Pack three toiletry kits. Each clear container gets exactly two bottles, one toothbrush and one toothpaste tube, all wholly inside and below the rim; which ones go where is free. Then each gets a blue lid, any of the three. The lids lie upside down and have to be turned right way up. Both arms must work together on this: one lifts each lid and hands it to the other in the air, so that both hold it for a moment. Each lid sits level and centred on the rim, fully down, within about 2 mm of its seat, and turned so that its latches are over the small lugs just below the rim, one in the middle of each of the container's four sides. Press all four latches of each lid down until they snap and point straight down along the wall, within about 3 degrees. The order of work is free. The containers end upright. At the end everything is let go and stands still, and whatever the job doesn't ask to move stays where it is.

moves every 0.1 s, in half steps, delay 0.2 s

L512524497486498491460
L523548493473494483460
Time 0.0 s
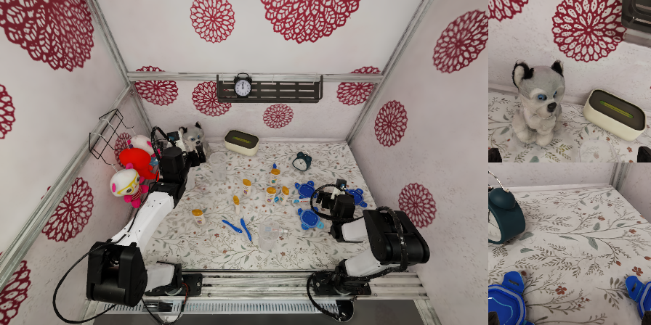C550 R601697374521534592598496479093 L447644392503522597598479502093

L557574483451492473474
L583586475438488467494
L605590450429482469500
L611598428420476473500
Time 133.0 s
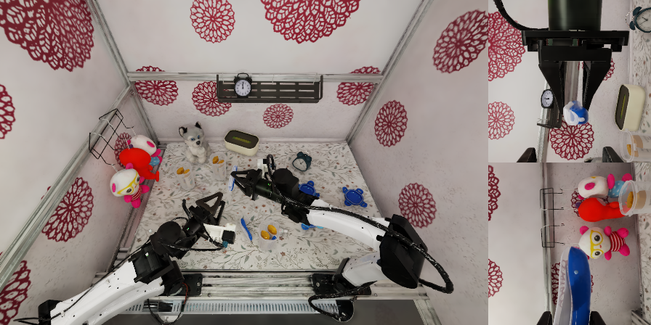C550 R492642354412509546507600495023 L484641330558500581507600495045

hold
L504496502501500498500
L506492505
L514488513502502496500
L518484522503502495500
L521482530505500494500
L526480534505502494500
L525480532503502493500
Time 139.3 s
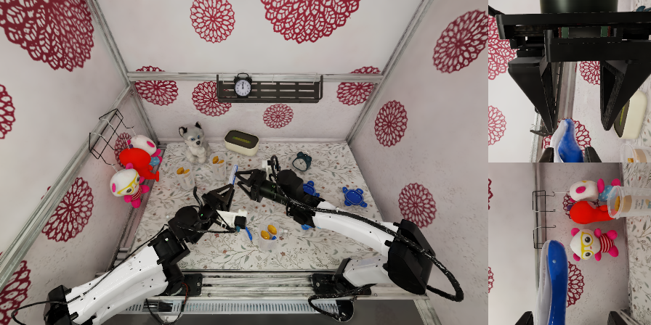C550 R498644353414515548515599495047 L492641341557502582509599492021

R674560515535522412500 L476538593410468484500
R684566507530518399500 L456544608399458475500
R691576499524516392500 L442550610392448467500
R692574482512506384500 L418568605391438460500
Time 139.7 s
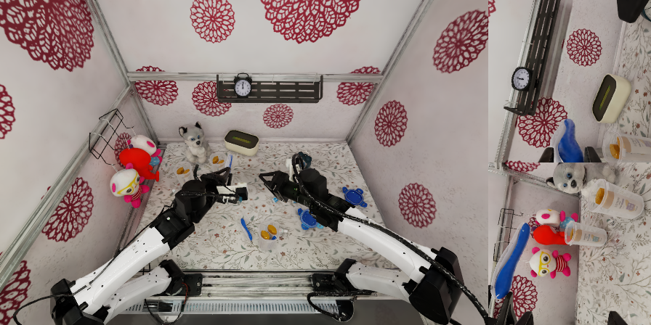C550 R522648355428533561546589506047 L489636357544520587522592468021

R693560471505500381500 L406568593393432454500
R686538457493492384500 L390580579396426449500
R681526444483486386500 L380588567399420446500
R657514443473484403500 L372596546405418444500
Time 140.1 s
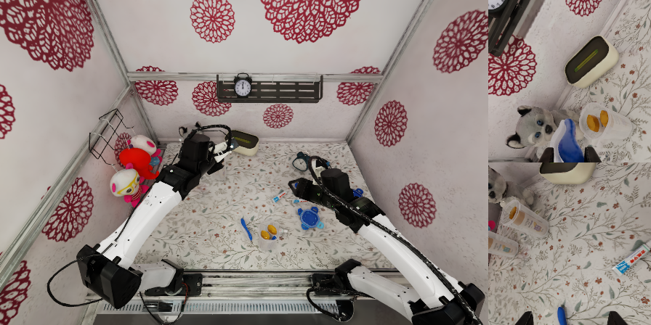C550 R552657354458561568585552506047 L476635381523550584556564447021

R635506444469484419500 L369596529409416444500
R593502462475488444500 L375594512421420447500
R561498478482492463500 L384588503430424452500
R530494492492496483500 L406584489444440460500
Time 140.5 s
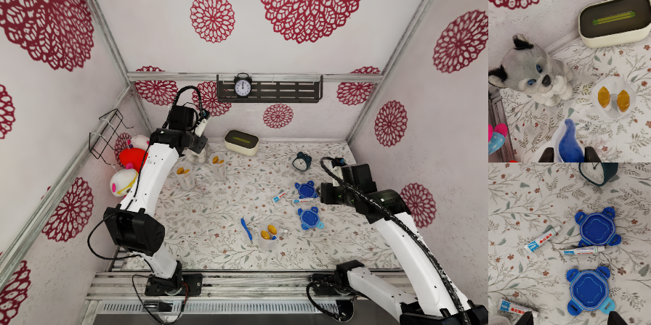C550 R573656348485578561599514506047 L456640397508570571587530460021

R514488504501502494500 L425576487454452467500
R507488510505502498500 L452570480465470477500
R504486511506504501500 L472560485473482483500
R502486510506504501500 L491554478476492489500
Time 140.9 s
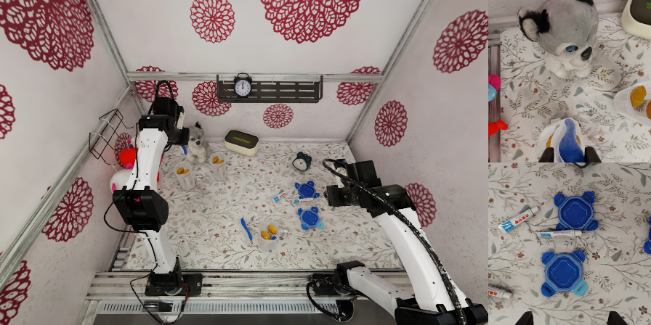C550 R580657345495584554600501509047 L435648404500583556600505494021

R502486510506504501500 L500552476477498492500
R502486510506504501500 L505548476478502494500
R504486511506504501500 L505548476478502494500
R502488510506504501500 L505544476480502495500
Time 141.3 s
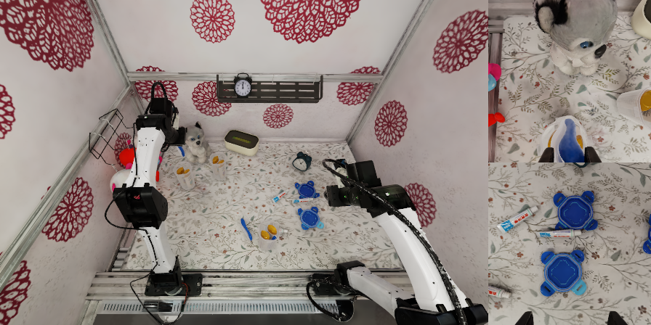C550 R580657345495584554600500509047 L432650405500585553600501500021

R500492509 L504544478480502495500
R500494509 L504542478480502495500
R499496506 L504538478482502496500
R499496506 L503536479482502496500
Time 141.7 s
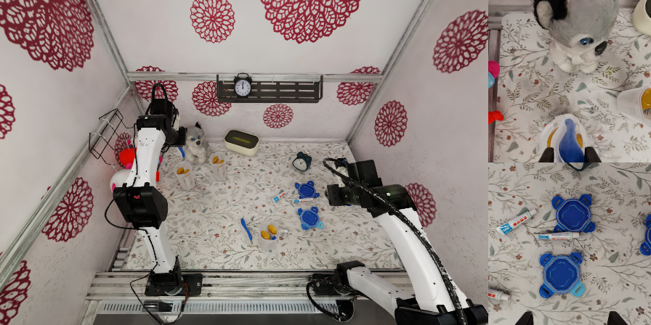C550 R581656345496584555600500509047 L432651405500585552600501500021

R498498504 L501532483484502497500
L501520489490502498500
L499506493
L500496496
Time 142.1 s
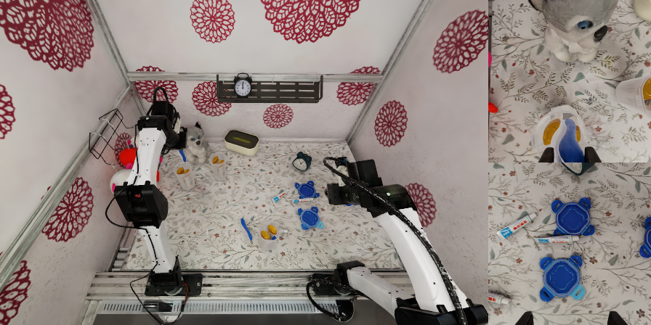C550 R581656346496583556600500508047 L432656403502589546600498499020

L501494498
L500494500
L500494500
L500494500
L500494500
L500494500
L500494500
L500494500
L500492500
L499490502
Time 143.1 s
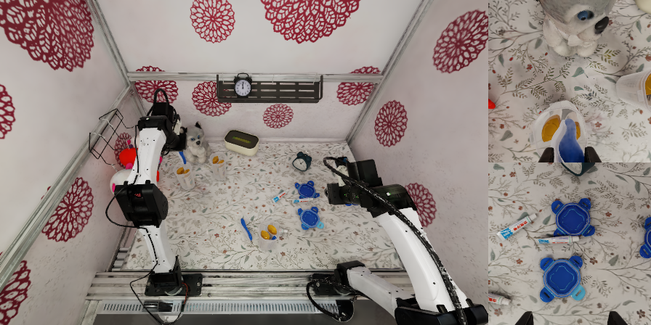C550 R581656346496583556600500507047 L432657402502590544600498499020

L499492502
L499492502
L499492502
L499492502
L500494504
L501496507506500501500
L499506511507500499500
L499516511506502496500
L499530513506502496500
L498540514504502495500
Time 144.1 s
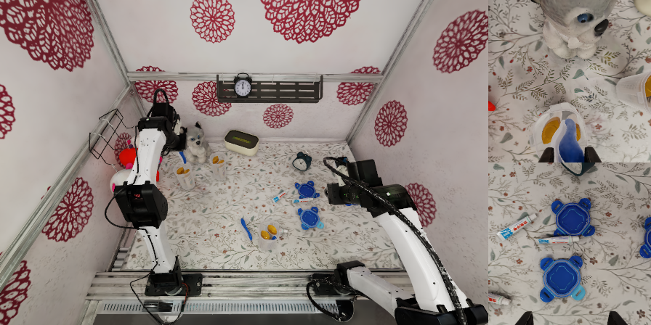C550 R581656346496583556600500507047 L433657402503589546600498499020

L498548514506502496500
L499550517508502497500
L498554514510500498500
L498554514512500499500
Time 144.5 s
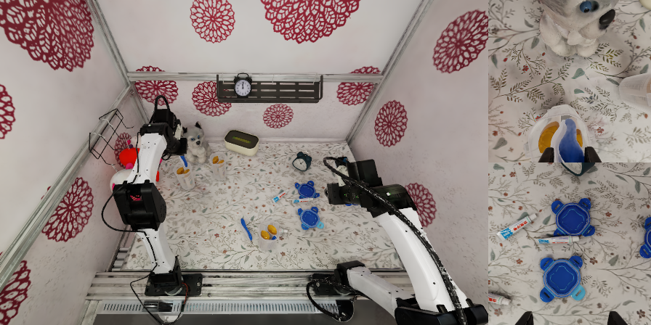C550 R581656346496583556600500507047 L432665402504589545600496498020

L499556513512500499500
L498558510510500498500
L498554508508500497500
L498552504505500498500
